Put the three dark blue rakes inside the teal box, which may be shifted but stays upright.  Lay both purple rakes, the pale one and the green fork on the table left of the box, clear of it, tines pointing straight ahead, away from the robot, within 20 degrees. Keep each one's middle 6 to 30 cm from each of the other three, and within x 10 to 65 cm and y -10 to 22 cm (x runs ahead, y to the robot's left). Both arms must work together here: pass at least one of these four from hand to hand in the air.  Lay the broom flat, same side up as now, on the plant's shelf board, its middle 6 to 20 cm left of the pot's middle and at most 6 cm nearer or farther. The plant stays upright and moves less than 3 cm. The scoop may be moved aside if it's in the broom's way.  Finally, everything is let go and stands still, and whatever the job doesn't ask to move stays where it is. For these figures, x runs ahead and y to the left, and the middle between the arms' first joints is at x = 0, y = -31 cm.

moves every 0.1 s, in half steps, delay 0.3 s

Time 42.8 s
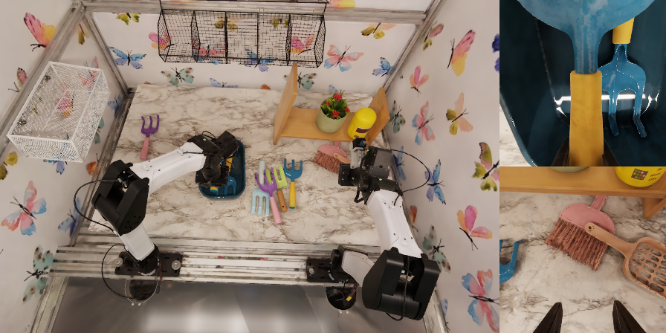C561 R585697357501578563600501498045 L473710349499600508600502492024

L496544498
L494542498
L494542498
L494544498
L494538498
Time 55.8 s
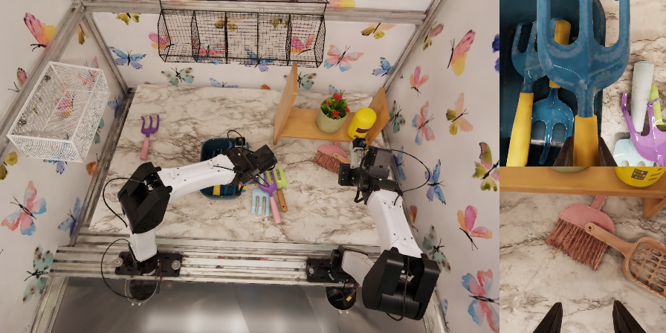C561 R585697357501578563600501498046 L495704357495588547600503507022

L478520509504498494500
L490526508506498494500
L494524508506498492500
L501520512506498492500
L501520512504498494500
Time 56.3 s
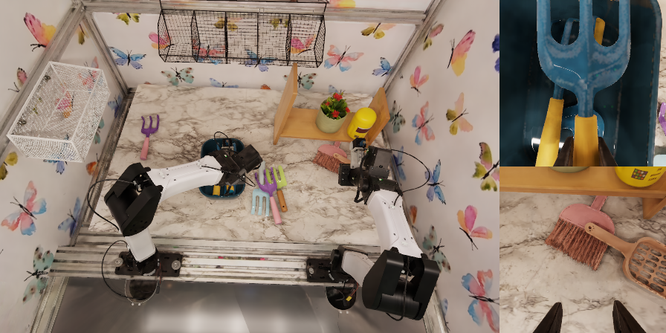C561 R585697357501578563600501498046 L484709358491588546599505510022

L501518512504498494500
L496520508
L494520506
L496520506
L496518506
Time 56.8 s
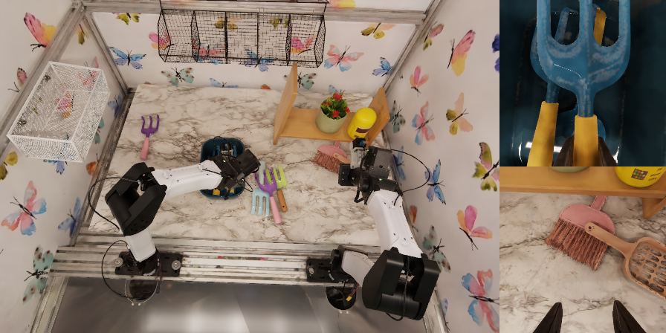C561 R585697357501578563600501498046 L484714358493587548599502510022

L494520506
L494512506500498500517
L494508504498498500517
L492506502498498500511
L492504502
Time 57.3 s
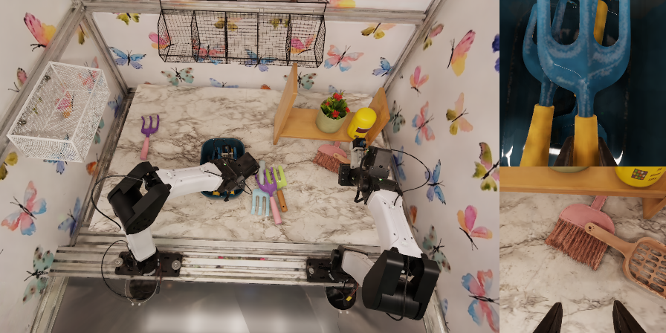C561 R585697357501578563600501498046 L485718359494587549599501510024

L492502502
L492504502
L492504500
L494504498
L498502498
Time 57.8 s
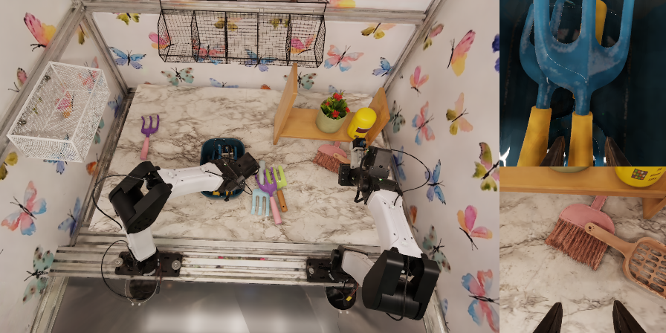C561 R585697357501578563600501498046 L485718359494587549599501510038

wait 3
L502482500
L502464500
L504434498
L510402498
L518400493
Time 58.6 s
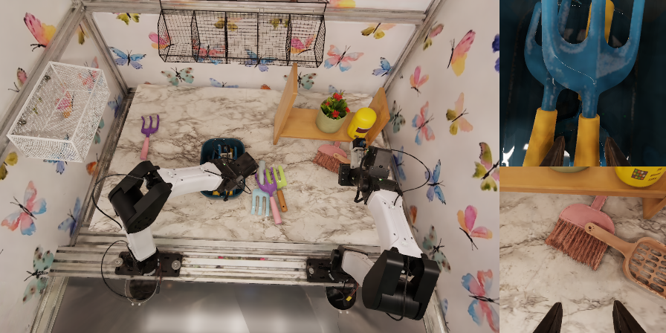C561 R585697357501578563600501498046 L483719359493587548599502511038

L521414481
L528446463
L540464450496498500500
L554472444
L562480443500492500500
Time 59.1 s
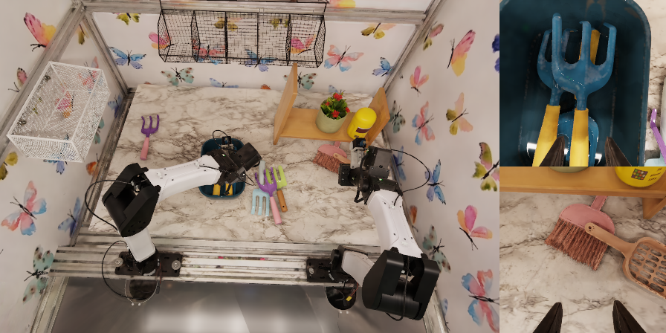C561 R585697357501578563600501498046 L486706359494587549599501511038

L558492443498490502500
L556496443498490504500
L554494446500488504500
L540490460502490502500
L521492473502490502500
